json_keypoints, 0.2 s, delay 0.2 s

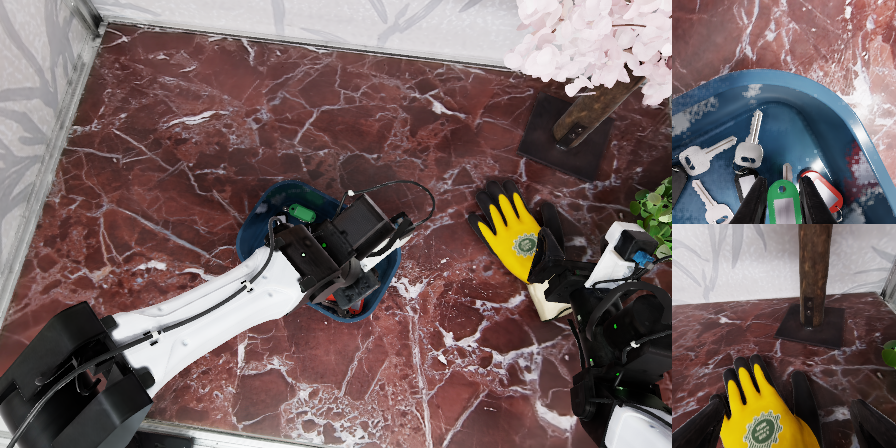R 385 -309 115, 94 8 -32, 5 -99 -9, 88. L 314 -2 44, 21 -29 -94, -76 -64 3, 21. Camera 158 15 766, 30 4 -95, 14 -99 1
{"right": {"points": [272.3, -318.6, 154.2, 382.7, -255.5, 120.5, 388.2, -362.9, 110.3]}, "left": {"points": [289.7, 32.2, 156.1, 298.6, -15.4, 44.3, 330.1, 11.2, 43.1]}}

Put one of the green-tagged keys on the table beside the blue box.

{"right": {"points": [272.3, -318.6, 154.2, 382.8, -255.5, 120.5, 388.3, -362.9, 110.4]}, "left": {"points": [296.9, 40.5, 233.6, 317.5, -13.6, 126.8, 346.1, 10.7, 126.6]}}
